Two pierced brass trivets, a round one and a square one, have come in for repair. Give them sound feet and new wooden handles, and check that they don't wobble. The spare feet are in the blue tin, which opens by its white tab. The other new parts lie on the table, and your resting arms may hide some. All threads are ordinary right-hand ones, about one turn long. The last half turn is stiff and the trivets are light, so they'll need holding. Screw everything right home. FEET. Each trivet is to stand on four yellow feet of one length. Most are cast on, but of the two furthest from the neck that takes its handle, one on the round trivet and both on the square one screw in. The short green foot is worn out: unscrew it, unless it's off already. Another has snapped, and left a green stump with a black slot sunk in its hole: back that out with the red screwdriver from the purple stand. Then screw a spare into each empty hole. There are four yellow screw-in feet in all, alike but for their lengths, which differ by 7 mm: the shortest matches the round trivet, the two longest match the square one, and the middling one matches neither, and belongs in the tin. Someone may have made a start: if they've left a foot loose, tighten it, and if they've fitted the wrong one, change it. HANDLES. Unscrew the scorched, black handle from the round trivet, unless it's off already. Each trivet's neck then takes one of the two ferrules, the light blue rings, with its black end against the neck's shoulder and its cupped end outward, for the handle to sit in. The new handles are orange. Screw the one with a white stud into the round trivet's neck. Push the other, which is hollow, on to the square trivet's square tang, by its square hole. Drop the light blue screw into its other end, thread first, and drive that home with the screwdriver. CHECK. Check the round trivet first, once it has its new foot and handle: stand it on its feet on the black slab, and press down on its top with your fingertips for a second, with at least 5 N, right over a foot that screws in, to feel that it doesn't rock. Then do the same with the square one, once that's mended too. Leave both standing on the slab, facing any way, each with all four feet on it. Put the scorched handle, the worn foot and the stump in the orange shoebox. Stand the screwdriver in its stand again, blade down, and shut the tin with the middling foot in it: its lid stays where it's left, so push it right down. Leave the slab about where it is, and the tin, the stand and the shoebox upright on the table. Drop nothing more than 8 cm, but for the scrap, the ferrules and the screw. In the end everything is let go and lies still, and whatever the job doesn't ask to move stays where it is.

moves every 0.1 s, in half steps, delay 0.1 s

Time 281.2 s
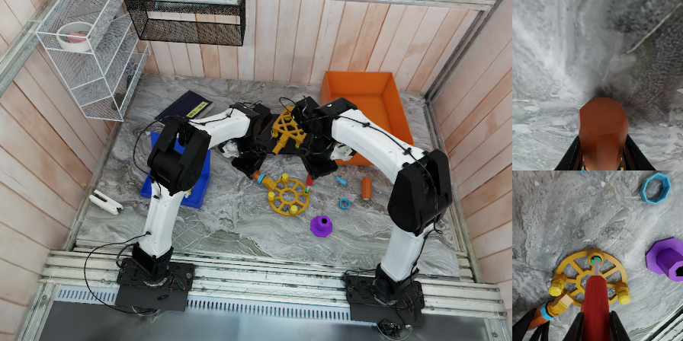C559 R544694365500600500543500410021 L502721381514598490556501583030

R501504502502380499490
R502504501501372498490
R502504501501368498490
R501504502501366498490
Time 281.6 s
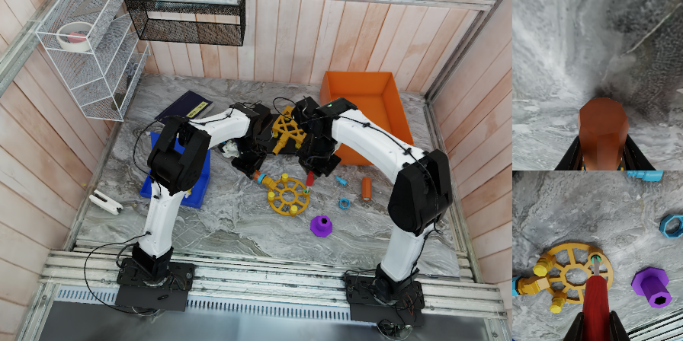C559 R543694365500600499585500447021 L502721381514598490556501583030

R501504502501366498490
R501504504501366498490
R500504506501366498490
R498504506501366498490
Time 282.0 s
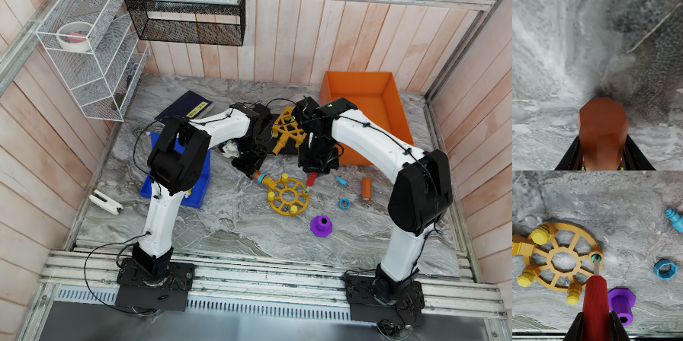C559 R543694365500600499600500508021 L502721381514598490556501583030

R498502506501366496490
R498502506501402498490
R498502508501438498490
R498502508501466498490
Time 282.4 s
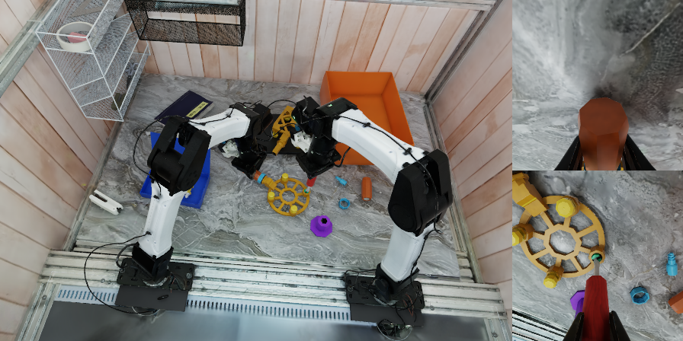C559 R544694364500600499584501555021 L502721381514598490556501583030

R498502508501482498490
R498504508500488500490
R498502508500492500490
R498502508
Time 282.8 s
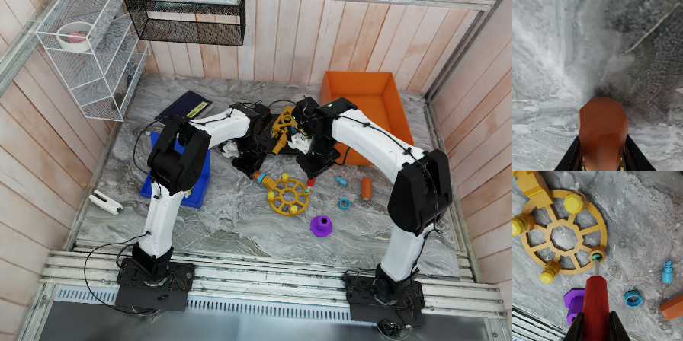C559 R544694364500600499580501560021 L502721381514598490556501583030

R498502508
R498502508
R498504508
R498502508
R498504508
R498504508
R498492506
R499482504
R502470501
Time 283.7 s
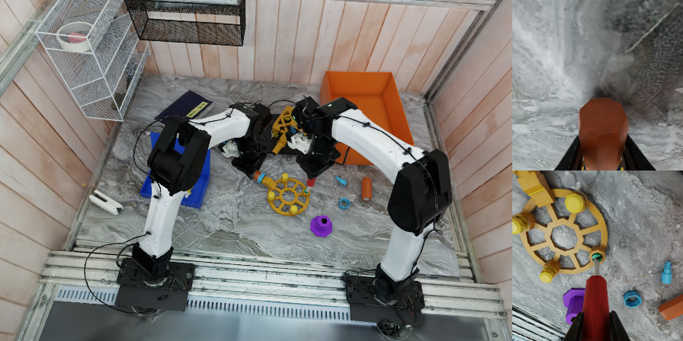C559 R543694364500600498579501561021 L502721382514598490556500583030

R502460499
R502444501
R500430500 L497502495
R502432492 L495502494
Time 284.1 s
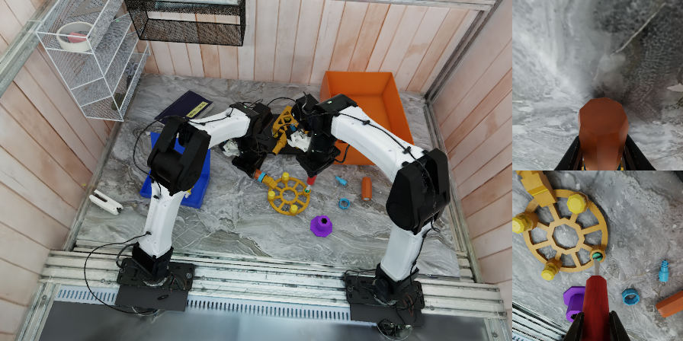C559 R543691366500600499579500561021 L503720382515599491557499582030

R508440481 L495502494
R521450444 L495502494
R529446415498494499490 L496502493
R542444379501492502490 L498502493
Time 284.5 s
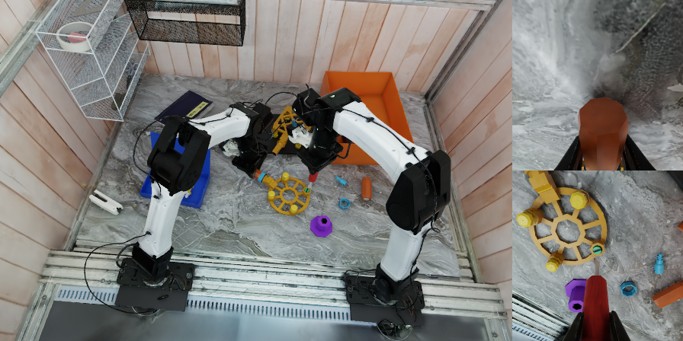C559 R545688362502600497579500561021 L503720382515599491557499582030

R544440357503492505490 L495502494
R538454371503492505490 L495502494
R530468396501496504490 L495502494
R516482440 L497502495
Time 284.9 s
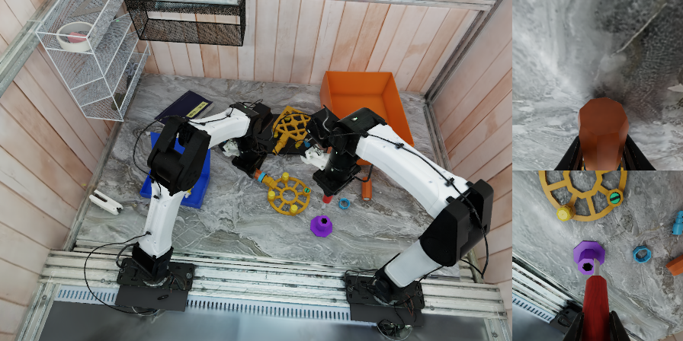C559 R552683342502600497576500565021 L502720382514599491557499582030

R506490464 L497502495
R499490483 L497502495
R498492487505500506490 L497502497
R495486490506498508490
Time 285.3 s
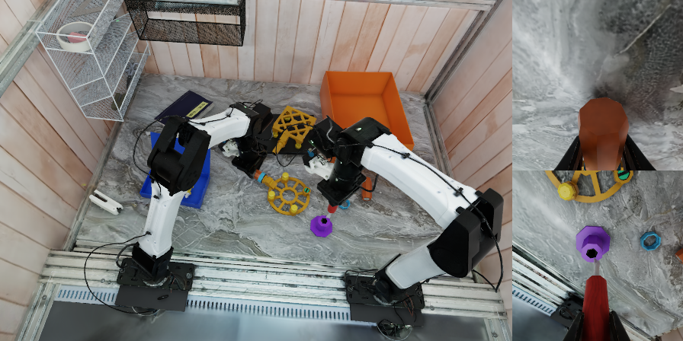C559 R554685339504600494577501564021 L502720382514599491556500583030

R494480492506498508490
R493474494508498509490
R493474494506498508490
R494474492506498508490
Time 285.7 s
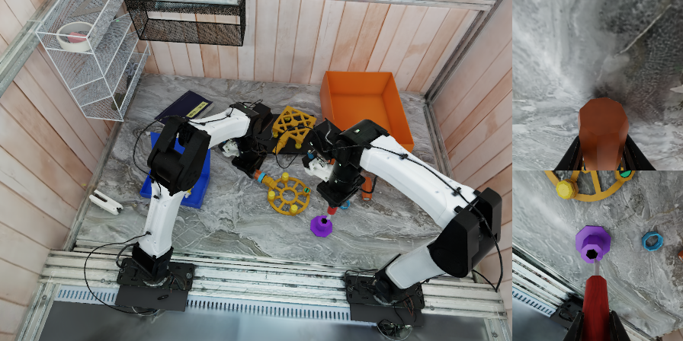C559 R554686339504600494577500564021 L502720382514599490556500583030

R496474493506498508490
R496476493506498508490
R497482495503500505490
R497490497
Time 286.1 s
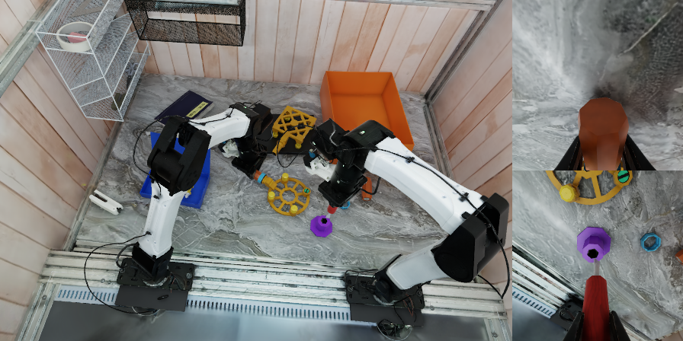C559 R554684338501600498576500565021 L502721382514598490556500583030

R496496499
hold
hold
hold
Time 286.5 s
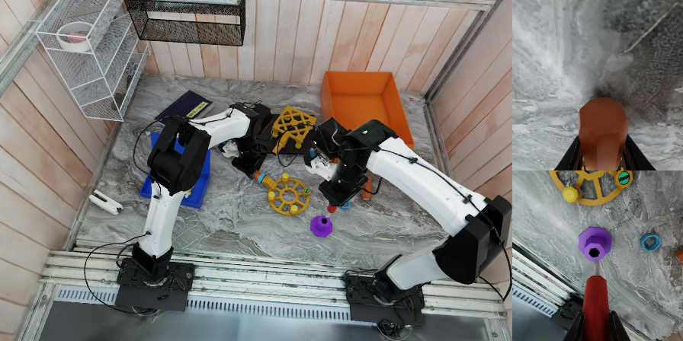C559 R553683338501600498576501565021 L502721382514598490556500583030

hold
hold
R498508501
R496514501500500500490
R494518500
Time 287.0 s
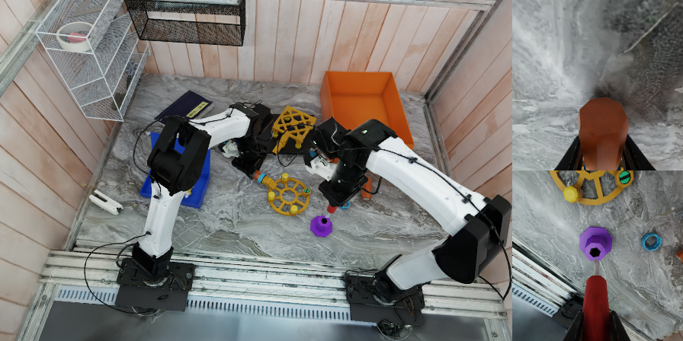C559 R553683338501600497576501565021 L502721382514598490556500583030

R492520500
R496520501
R498516501
R499514502
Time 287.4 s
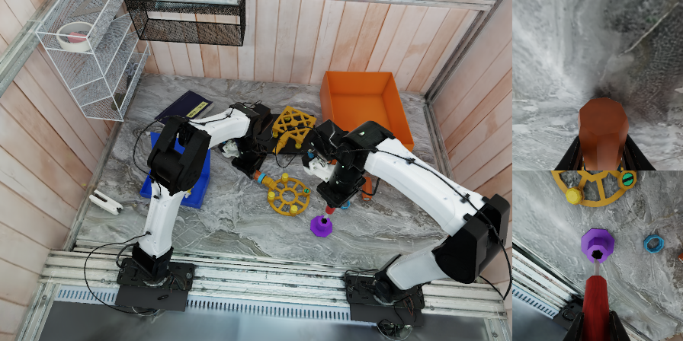C559 R552684338500600498576501565021 L502721381514598490556500583030

R500514500
R500514500
R502514501
R500510500
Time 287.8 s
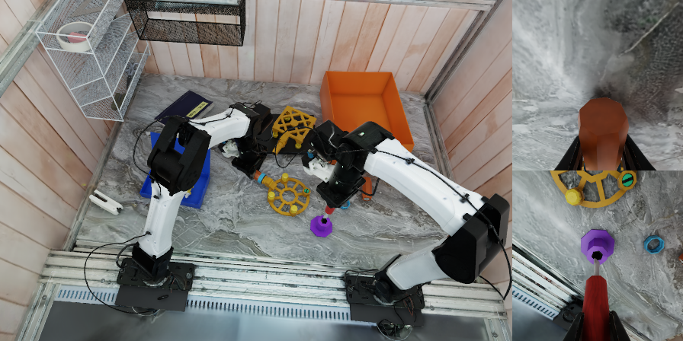C559 R552685338501600498576501565021 L502721381514598490556501583030

R499506502
hold
hold
hold
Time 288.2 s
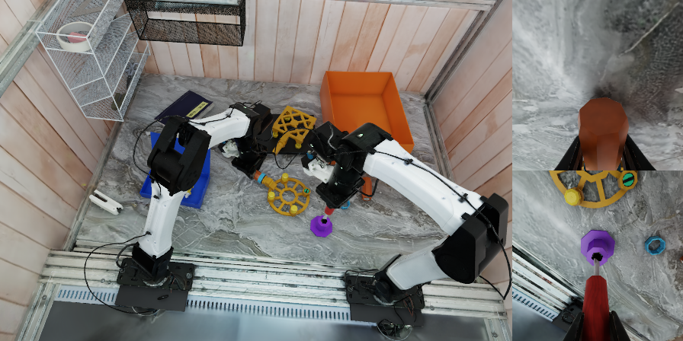C559 R552685338500600498576501565021 L502721381514598490556501583030

hold
hold
R502506499502500501506
R503512497
R503508497
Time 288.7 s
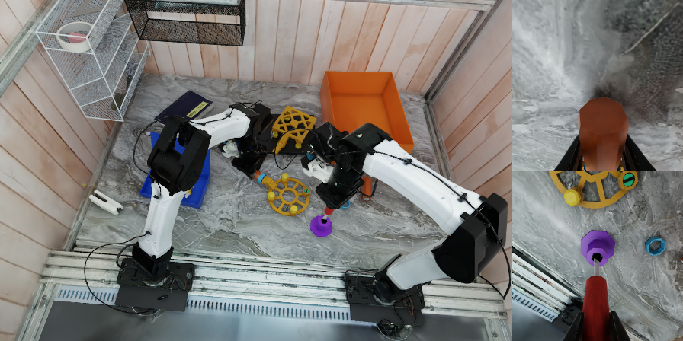C559 R552687338501600497576501565022 L502721381514598490556501583030

hold
R499498504505500504500
R499504502505500504500
hold
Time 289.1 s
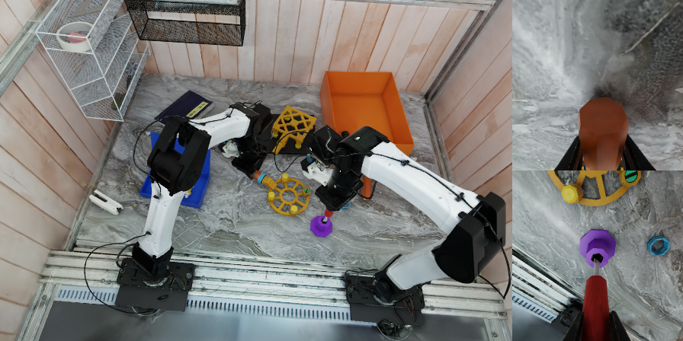C559 R552689337501600497576501565022 L502721381514598490556501583030

R499504502505500504500
R502504501
hold
R501496502
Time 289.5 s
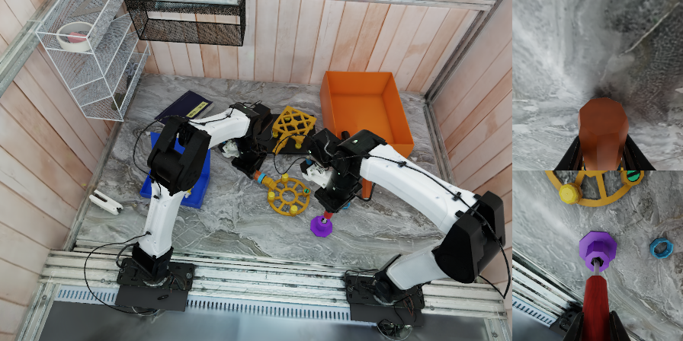C559 R552691337501600497576501565022 L502721381514598490556501583030

R501490502
R501490502
R502490501
R502490501
R502490501
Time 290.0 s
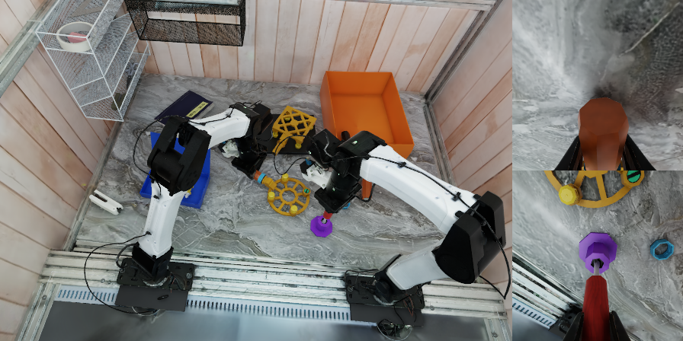C559 R552691338501600498576501565022 L502721381514598490556501583030

R502494501
hold
hold
hold
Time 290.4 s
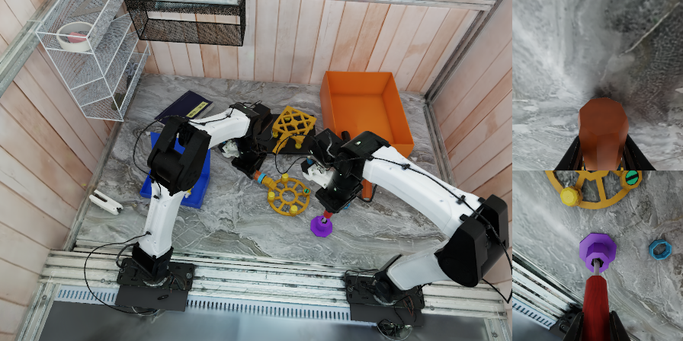C559 R552690338500600499576501565022 L502721381514598490556501583030

R500512500
R500522500
R500522500
R499518504
R499516504
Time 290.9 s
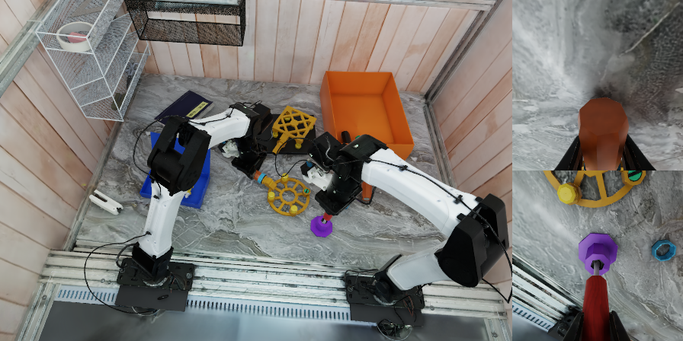C559 R553693337500600498576501565022 L502721381514598490556501583030

R499518504
R497518503
R497518503
R497518503
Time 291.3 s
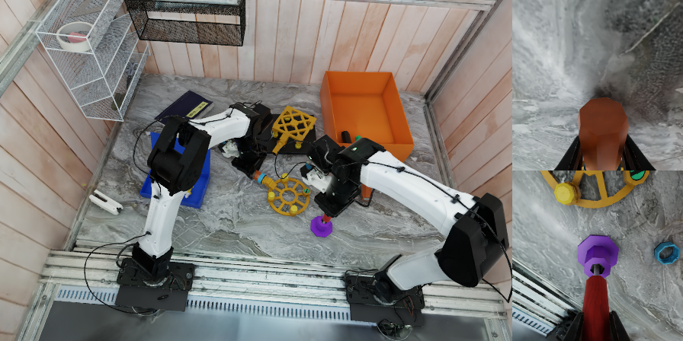C559 R553696337500600498576501565022 L502721381514598490556501583030

R499514504
R499508504
R497504503
R498502501500498500521
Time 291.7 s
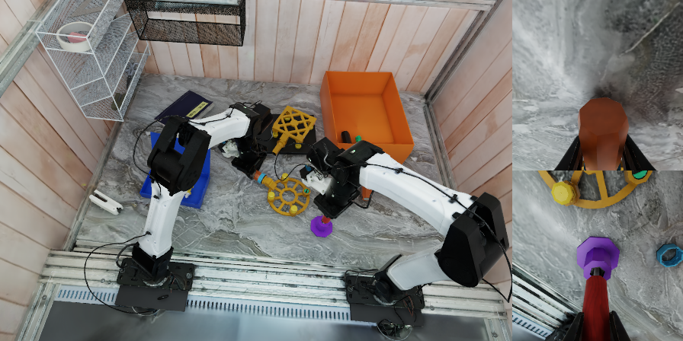C559 R553698337500600498576501565022 L502721381514598490556501583030

R499502502500500500521
R500502500500500500513
hold
hold
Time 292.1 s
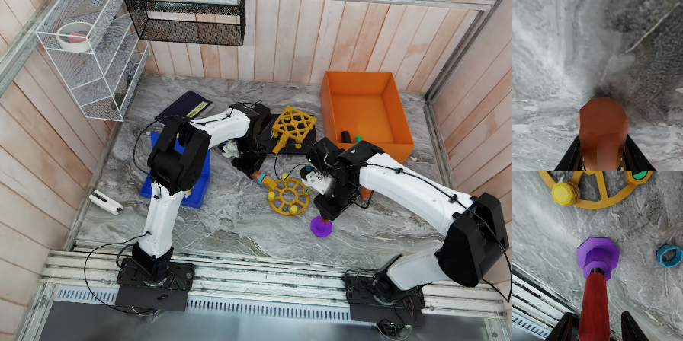C559 R553698337500600498576501565042 L502721381514598490556501583030

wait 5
R500484500
R500464500
R498438508
R496416513500502500500
R494434521499506498495
R496464526495508494495
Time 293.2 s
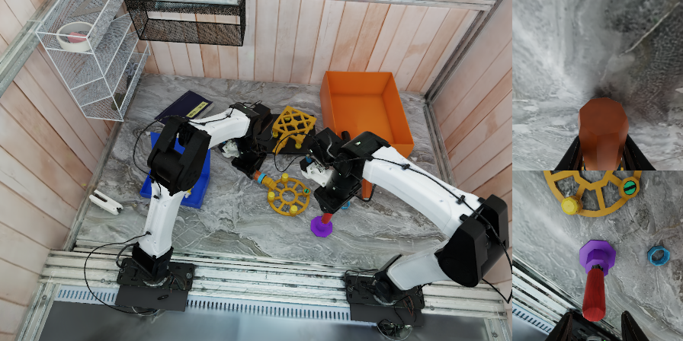C559 R550687340497600503576501565040 L502721381514598490556501583030

R489494557492518493493
R477504593492528493495
R470516602497528497494
R473530586499526498500
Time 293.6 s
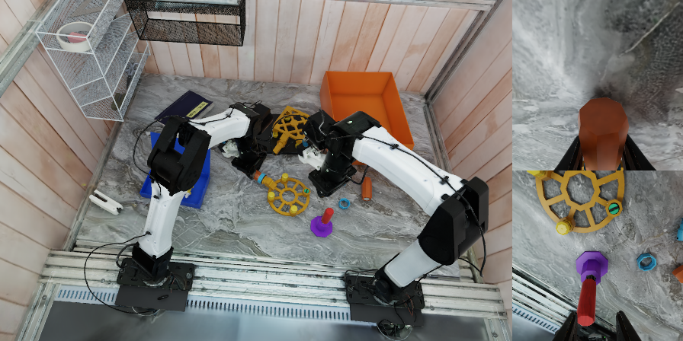C559 R547688353500600499582501557031 L502721381514598490556501583030

R481558563498526499500
R480576561502528501500
R481588557504530501500
R483596549504528501500
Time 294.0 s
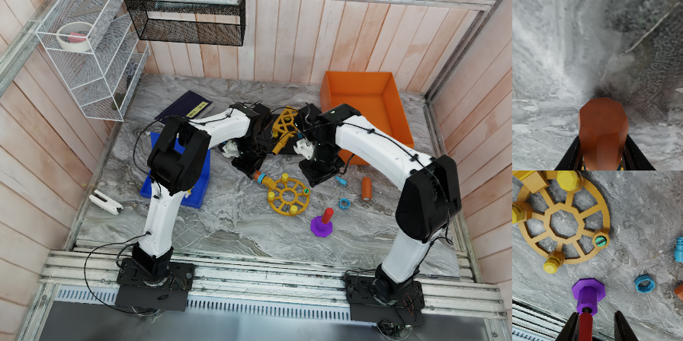C559 R544698360501600497588501547030 L502721381514598490556501583030

R487578536502524501500
R488558532504520501500
R491532524504514501500
R495518515504510501500
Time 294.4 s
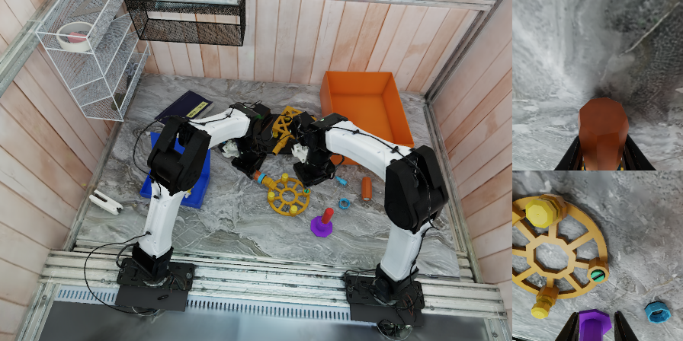C559 R543707364500600498592500539030 L502721381514598490556501583030

R500512508500506500500
R503512505
R503510503
R503510503
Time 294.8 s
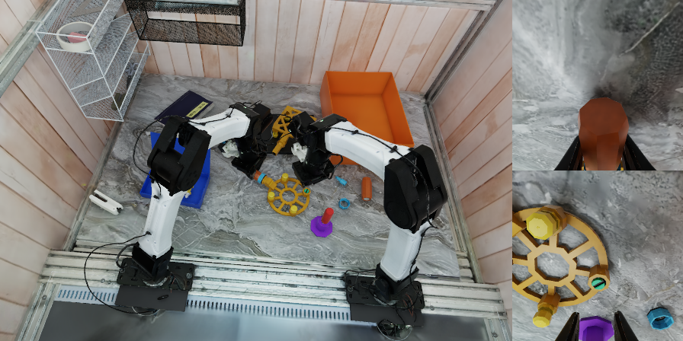C559 R543708365500600499592501538030 L502721381514598490556501583030

R501510502
R501506502
hold
hold
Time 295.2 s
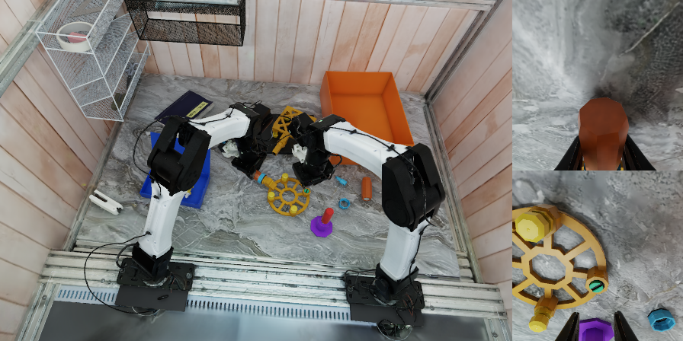C559 R543710365501600497593500537030 L502721381514598490556501583030

R497496503
R497496503
R497496503
R497496503
R497496503
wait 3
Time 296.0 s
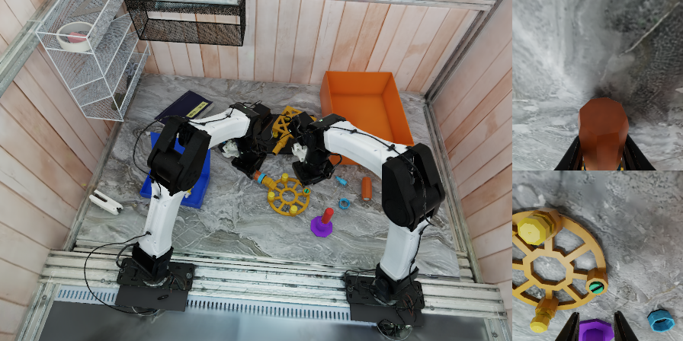C559 R543709366500600498593500537030 L502721381514598490556501583030

hold
R501510498
R501518498
R501532498
R502548494
R503552490
R503548490
R502532494
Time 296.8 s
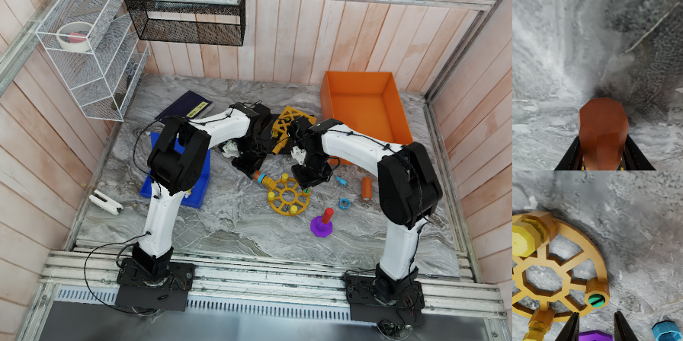C559 R543715365501600498593500537030 L502721381514598490556501583030

R502524494
R504518495
R505516491
R505516489
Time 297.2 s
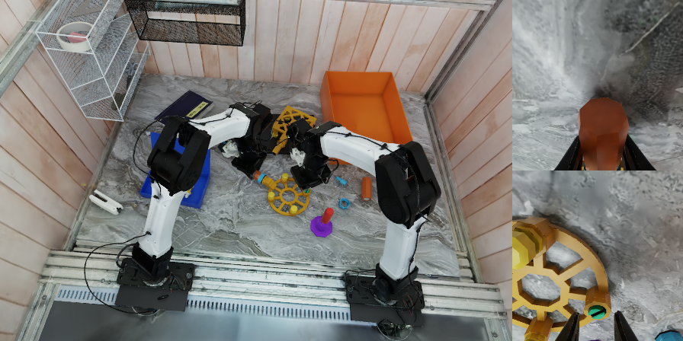C559 R542716366500600499593501537030 L502721381514598490556501583030

R506514487
R508514488497500497495
R507512490497500497495
R504506493498500499492
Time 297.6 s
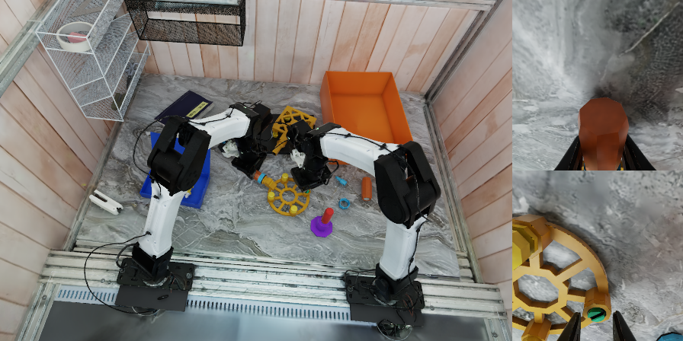C559 R543717365501600498593500537026 L502721381514598490556501583030

R501502498500500500492
R500500500500500500492
R500500500500500500492
R500498500500500500493
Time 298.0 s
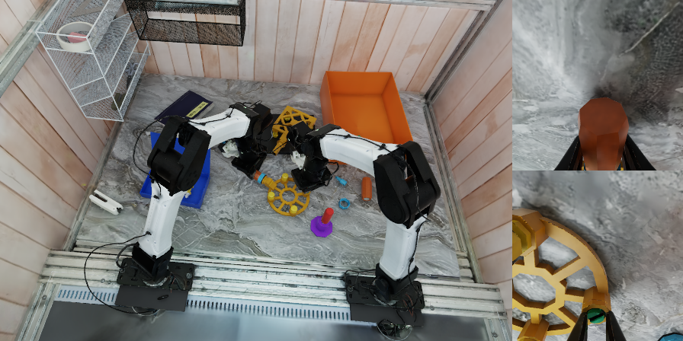C559 R543718365501600498593500537014 L502721381514598490556501583030

R500498500500500500494
R500500500500500500495
R500500500500500500495
R498500499499500502495
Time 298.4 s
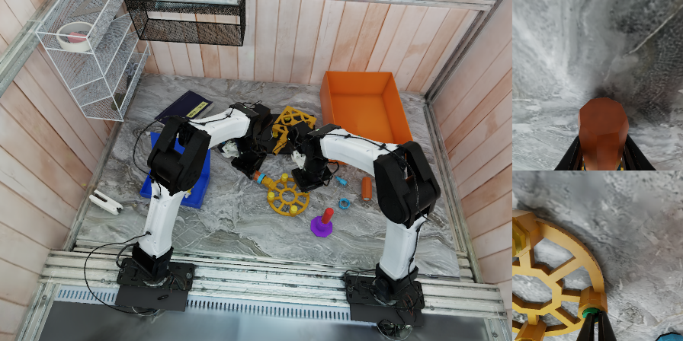C559 R544718365502600498593499536002 L502721381514598489556501583030

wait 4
R499500498500500500506
hold
hold
hold
R498500499500500500529
R498500499500500500529
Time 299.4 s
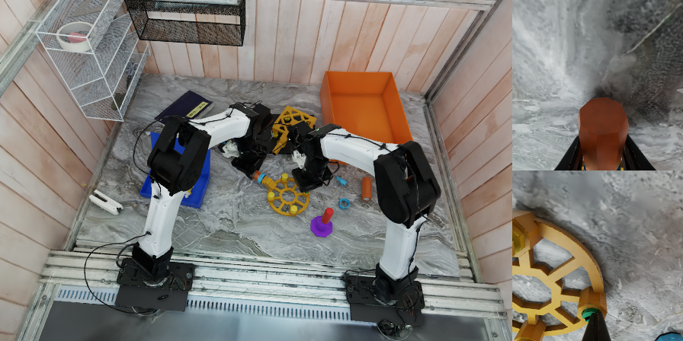C559 R544718365502600498593499536012 L502721381514598489556501583030

R498500499500500500517
hold
hold
hold
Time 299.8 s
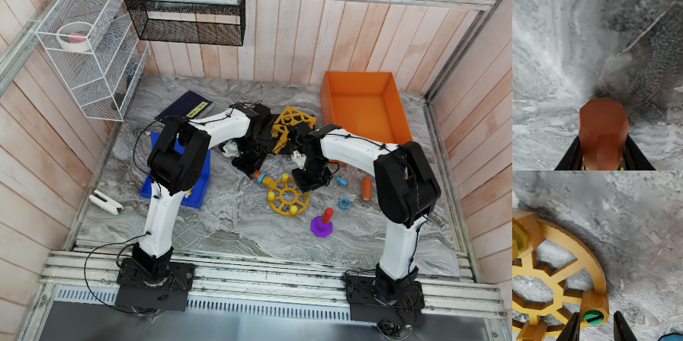C559 R543718365501600498593500536029 L502721382514598490557500582030

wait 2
R499466502
R499434502
R499436504
R501448502
R506468493
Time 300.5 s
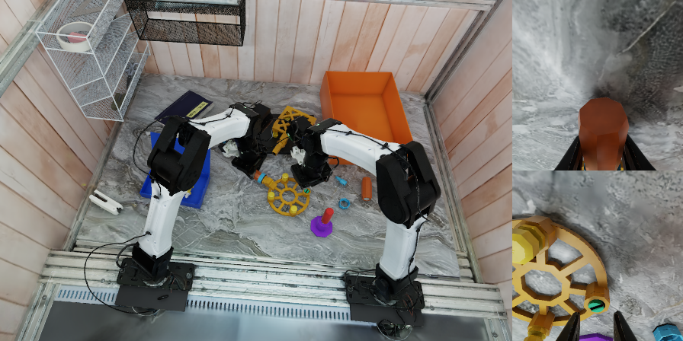C559 R542713366501600498593500536029 L502721382514598490557500582030

R506472493
R502472499
R502474501
R501476502
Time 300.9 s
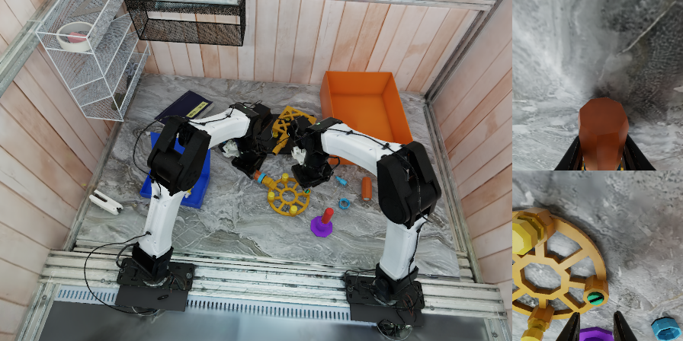C559 R543712365501600496593500536029 L502721382514598490557500582030

R499482504
R499490504
R499498504
hold
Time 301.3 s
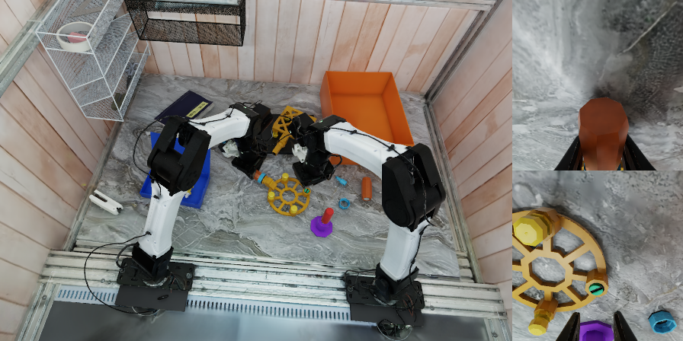C559 R543710365500600498593500536029 L502721382514598490556500583030

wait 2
R499512502
R499520502
R499534502
R498548501
R501554498
R501556496
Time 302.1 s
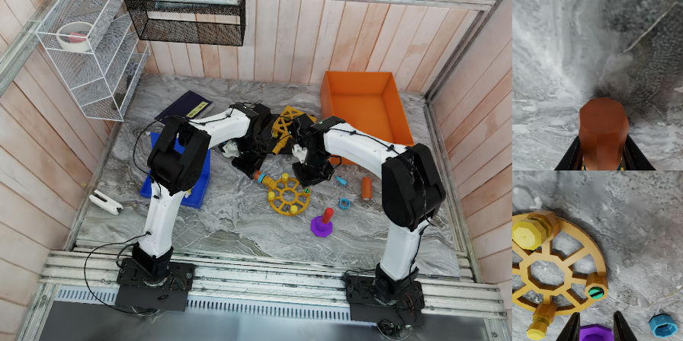C559 R543712366500600499593500536029 L502721382514598490556500583030

R501552496
R501546496
R501540496494500498500
R504534495494500498500
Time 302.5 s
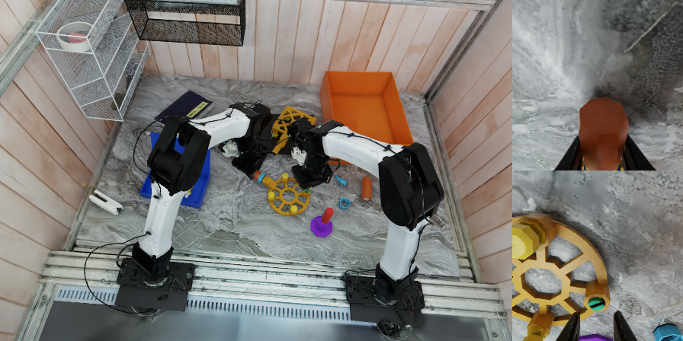C559 R543714366500600500593500536029 L502721382514598490556500583030

R504534493492500498500
R505532491492500498500
R505534491492500498495
R505528491494500498495
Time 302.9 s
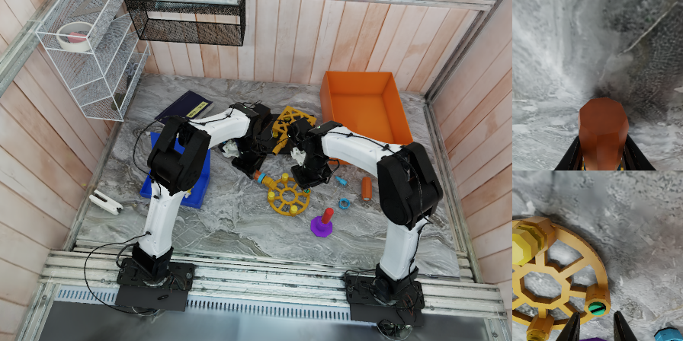C559 R543716366500600499593500536027 L502721382514598490556500583030

R504516495496500499492
R500504500500500500492
R499500502500500500492
R499500502500500500492
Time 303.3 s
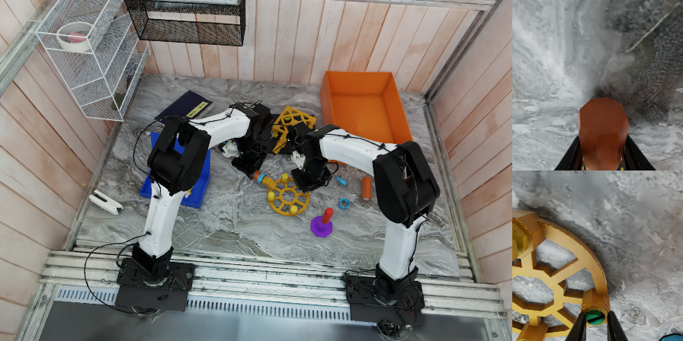C559 R543718365501600498593500536016 L502721381514598490556501583030

R500500500500500500493
R500500500500500500495
R500500500500500500495
R500500500500500500495
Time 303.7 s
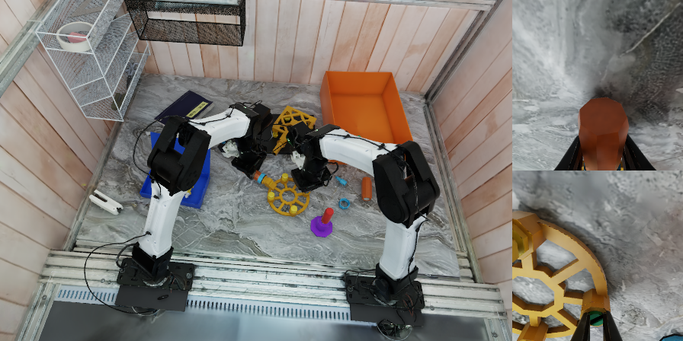C559 R543718365501600498593500536013 L502721381514598490556501583030

R500500500500500500495
R500500500500500500506
hold
hold
